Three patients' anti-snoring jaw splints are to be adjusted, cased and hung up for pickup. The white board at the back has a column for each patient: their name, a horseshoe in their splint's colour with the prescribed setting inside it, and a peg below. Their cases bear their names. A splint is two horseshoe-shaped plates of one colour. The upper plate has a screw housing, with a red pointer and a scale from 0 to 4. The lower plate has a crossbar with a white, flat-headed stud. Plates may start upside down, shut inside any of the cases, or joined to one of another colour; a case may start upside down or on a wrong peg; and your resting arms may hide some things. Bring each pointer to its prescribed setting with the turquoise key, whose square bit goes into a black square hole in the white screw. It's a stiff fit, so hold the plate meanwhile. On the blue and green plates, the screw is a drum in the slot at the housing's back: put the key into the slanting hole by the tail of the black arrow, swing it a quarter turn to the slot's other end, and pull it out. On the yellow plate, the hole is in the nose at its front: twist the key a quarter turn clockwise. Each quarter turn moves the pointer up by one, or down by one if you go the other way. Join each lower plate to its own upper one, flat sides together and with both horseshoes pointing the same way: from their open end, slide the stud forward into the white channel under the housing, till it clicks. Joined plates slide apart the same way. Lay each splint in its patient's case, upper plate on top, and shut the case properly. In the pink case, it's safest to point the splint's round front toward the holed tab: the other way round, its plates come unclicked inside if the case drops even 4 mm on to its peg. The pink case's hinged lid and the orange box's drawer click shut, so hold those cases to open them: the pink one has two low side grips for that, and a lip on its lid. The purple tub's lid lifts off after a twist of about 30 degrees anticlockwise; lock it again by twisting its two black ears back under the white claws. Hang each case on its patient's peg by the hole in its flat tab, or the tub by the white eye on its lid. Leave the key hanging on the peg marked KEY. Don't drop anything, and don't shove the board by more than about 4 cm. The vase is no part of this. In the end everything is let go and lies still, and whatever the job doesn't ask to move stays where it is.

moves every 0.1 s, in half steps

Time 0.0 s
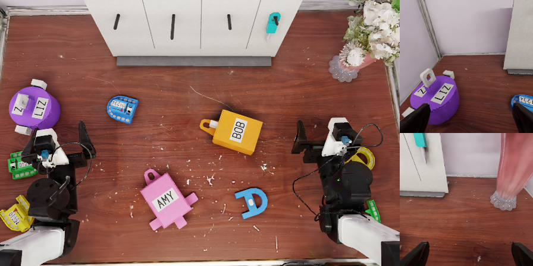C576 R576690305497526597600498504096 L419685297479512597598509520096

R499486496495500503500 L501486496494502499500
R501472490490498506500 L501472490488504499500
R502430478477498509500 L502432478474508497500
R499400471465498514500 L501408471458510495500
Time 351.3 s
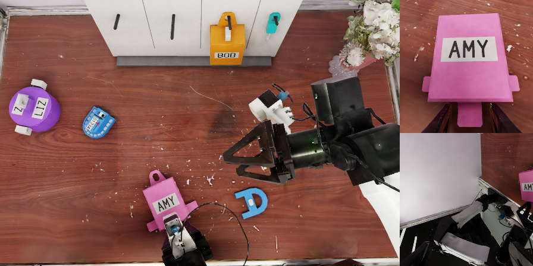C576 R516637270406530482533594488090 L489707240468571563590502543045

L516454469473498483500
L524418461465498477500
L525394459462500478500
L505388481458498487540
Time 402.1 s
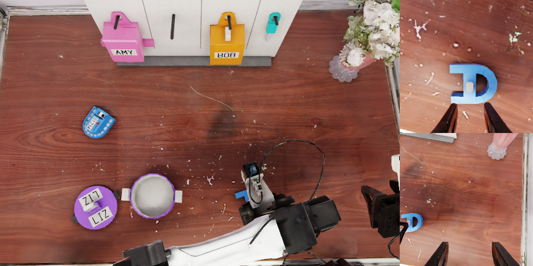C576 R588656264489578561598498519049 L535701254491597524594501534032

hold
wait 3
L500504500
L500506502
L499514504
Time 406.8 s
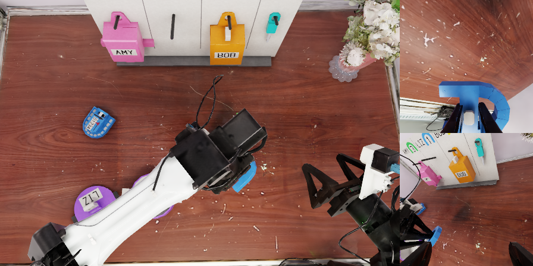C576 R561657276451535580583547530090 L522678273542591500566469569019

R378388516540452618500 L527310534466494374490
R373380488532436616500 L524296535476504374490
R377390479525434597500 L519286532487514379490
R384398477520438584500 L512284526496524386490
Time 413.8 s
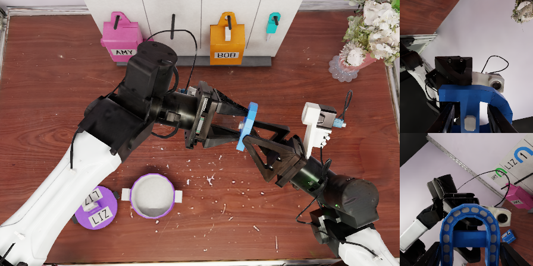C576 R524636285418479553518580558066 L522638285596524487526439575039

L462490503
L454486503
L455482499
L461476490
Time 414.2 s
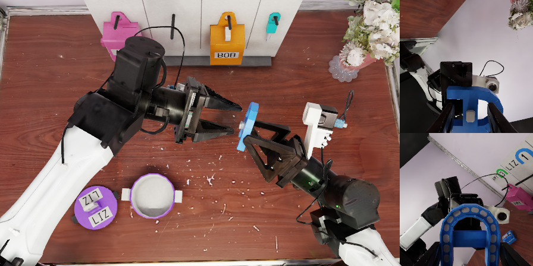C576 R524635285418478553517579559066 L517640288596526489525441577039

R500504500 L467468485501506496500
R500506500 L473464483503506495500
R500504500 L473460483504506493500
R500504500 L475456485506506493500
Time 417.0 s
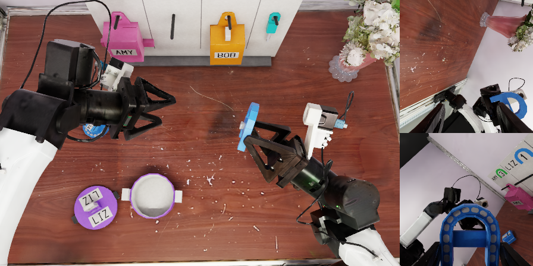C576 R524636285418479553517579558066 L483653297580558515550421535061

L361632527560540598500
L359632526547554601500
L356634529538564603500
L354632531524576601500
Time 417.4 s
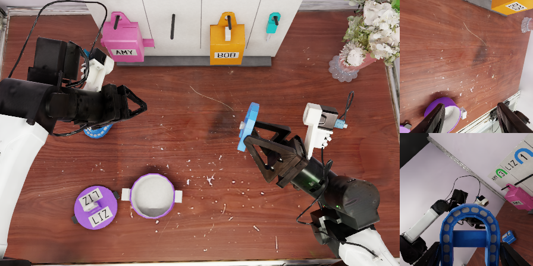C576 R524636285418479553517579558066 L464669302553582519584445502061

L350626524514584600500
L352620522502592596500
L353616516491596591500
L374608507485586575500
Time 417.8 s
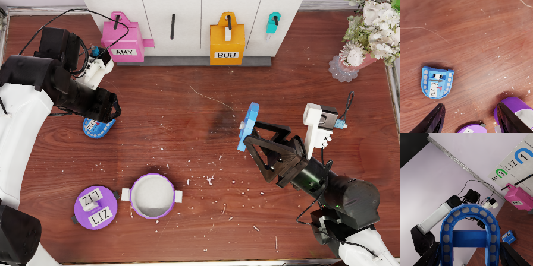C576 R524636285418479553517579558066 L444685309522597509592483464061

L397600500480572561500
L430574490483550541500
L457554489487532528500
L474534489491518518500
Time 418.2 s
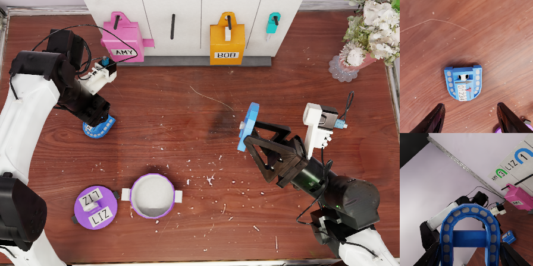C576 R524636285418479553517579558066 L436694310506600503583497444061

L480528489490510514500
L483526485489506512500
L486524484489504510500
L486524484489502510500
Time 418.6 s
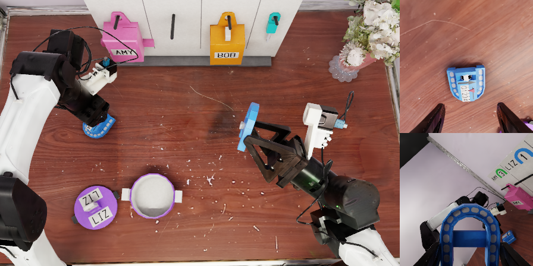C576 R524636285418479553517579558066 L435695310504600503582498442061

L486524484489502510500
L489522485490502508500
L493518488490502506500
L497512489493500502500
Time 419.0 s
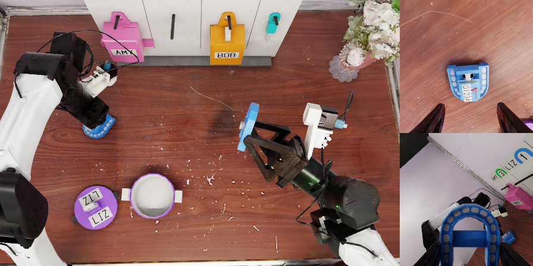C576 R524636285418479553517579558066 L434697309501600501581499442061

L498504491
L501498496
L500496498
L502496500
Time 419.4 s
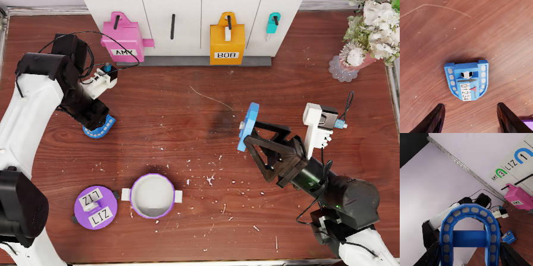C576 R524636285418479553517579558066 L433698308501600498581499442061

L501496502
L501496502
L501496502
L501496502
L501496502
L501496502
L501496502
L501496502
L501496502
L501496502
L501496502
L501496502
L500500502
L500502500502498500500
L499510498502494500500
L497518497502492500500
L496530493502490500500
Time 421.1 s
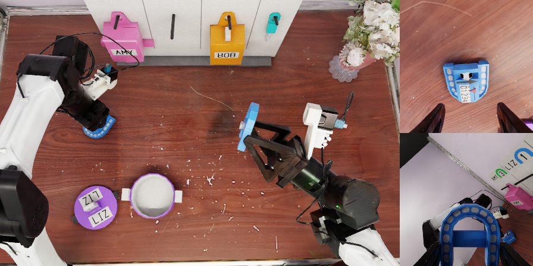C576 R524636285418479553517579558066 L433700308500600498582498443061

L493534494504488501500
L494524499506490501500
L495518505508492500500
L496514509510494501500
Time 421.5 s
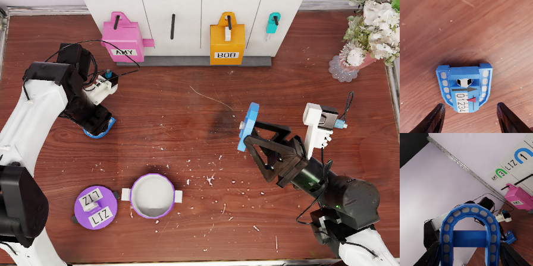C576 R524636285418479553517579558066 L433705306500600497584498446061

L494516507508494500500
L495508505506494501500
L495506505506496501500
L495510503
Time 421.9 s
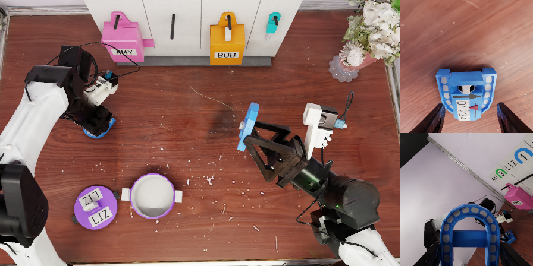C576 R524636285418479553517579558066 L433708307501600499585499448061

L496514501
L496514501
L496512501
L496510501
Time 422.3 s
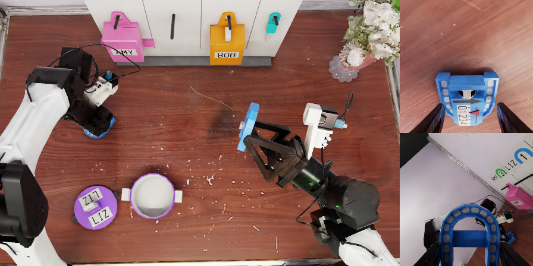C576 R524636285418479553517579558066 L433709307501600500585499448061

L495510497
L495510497
L495510497
L495508497
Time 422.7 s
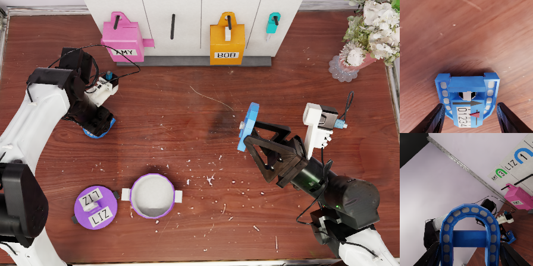C576 R524636285418479553517579558066 L433709307501600500585499448061

L495506497
L495506497500498502460
L496502499500498502460
L498500501502500500460
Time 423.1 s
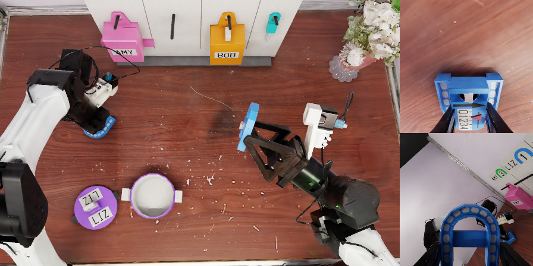C576 R524636285418479553517579558066 L433710307500600500586500448033

L498500500500500500467
L498498500500500500467
L498498500500500500467
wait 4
R504504499490498498490 L500492500
R509510498479498495490 L500486500
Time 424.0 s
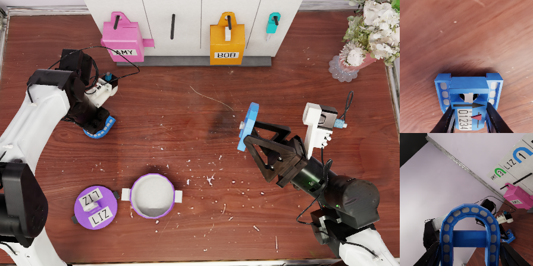C576 R524637285418481554518581556066 L433710307500600500586500448033

R520518493451494492490 L500460500
R528522487426492491490 L502434500502500499490
R535528484403490494490 L531410500517506490490
R536548480384488495490 L557396496532510479490
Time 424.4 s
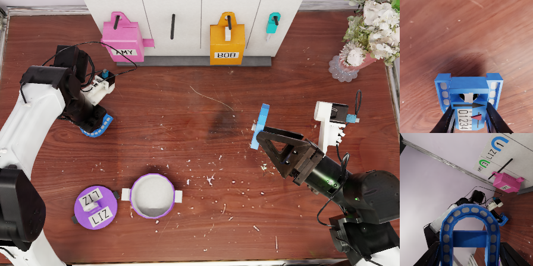C576 R530637285417500556521593530066 L432703306501600502586500449033

R535570476370488502490 L601402483551520461490
R533580469362490506490 L640420478565530446490
R531576460360494516490 L669434483575540434490
R530566456362498523490 L681432501582548428490
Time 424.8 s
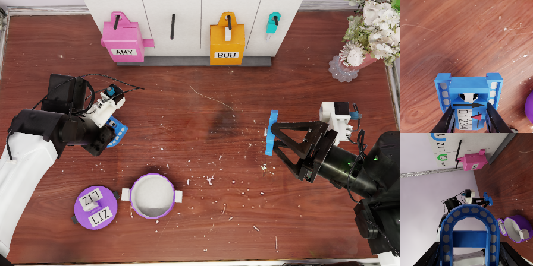C576 R538646284417530547517594470066 L448693296523594526579497439033

R524554453373500528490 L684420516588554423490
R516542454385502530490 L687408519591558420490
R492526459413502527490 L690396515593566420490
R473512466439500522490 L690384507593570420490
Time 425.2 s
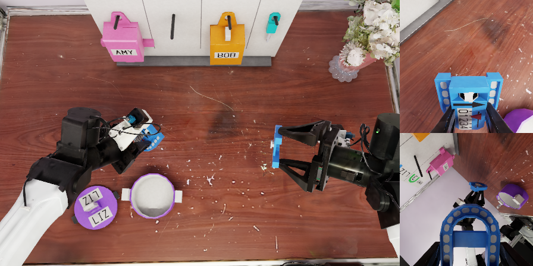C576 R541655281414541531505567426066 L472689293560568543560498420033

R467496477465500516490 L690374501594576421490
R466492487481498512490 L686366490596580421490
R477492492490498508490 L682370480595584425490
R486494497497498505490 L676374464594588429490
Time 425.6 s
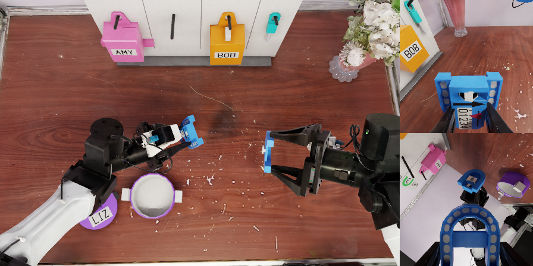C576 R537655279412540527502558419066 L497681292589529534532514406033

R494496499 L667374454595588434490
R494496499 L657366451597586436490
R495496497 L617374454586568448490
R495496497 L582398453571554458490
